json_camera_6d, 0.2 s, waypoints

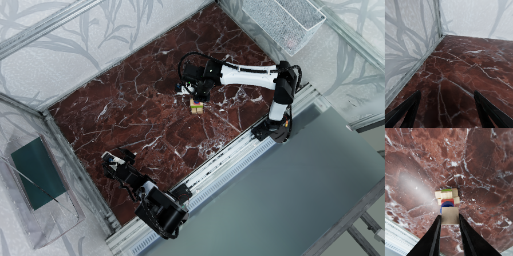R 26 -142 1007, -19 22 96, 5 -97 23, 29. L -357 135 994, -74 -42 53, 59 -78 21, 92. Camera 1064, 0 -26 -96
{"right": {"position": [0.026, -0.142, 1.007], "rotation": [-0.980, -0.095, -0.174, 0.053, -0.971, 0.231], "gripper": 0.029}, "left": {"position": [-0.357, 0.135, 0.994], "rotation": [-0.318, -0.470, -0.823, 0.592, -0.777, 0.214], "gripper": 0.092}}

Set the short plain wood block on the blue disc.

{"right": {"position": [0.022, -0.141, 1.002], "rotation": [-0.970, -0.044, -0.241, -0.018, -0.968, 0.250], "gripper": 0.018}, "left": {"position": [-0.357, 0.135, 0.994], "rotation": [-0.318, -0.470, -0.823, 0.592, -0.777, 0.214], "gripper": 0.092}}
